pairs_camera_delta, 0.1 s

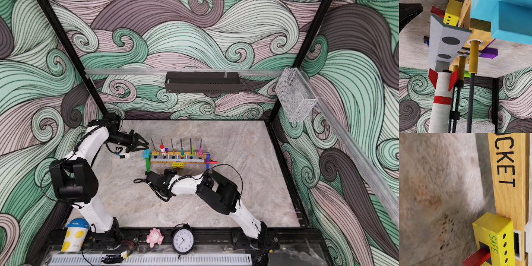R -148 218 935, 1 -17 99, 19 -97 -17, 0. L -262 63 848, 74 31 60, -26 -69 67, 24. Camera 896, 1 -65 -76

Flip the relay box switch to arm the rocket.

R: position x=-1 y=-4 z=+15 rotation rx=+0.1 ry=-0.2 rz=+0.0 | L: position x=+0 y=+0 z=+0 rotation rx=-0.1 ry=+0.0 rz=+0.0 grip=+1
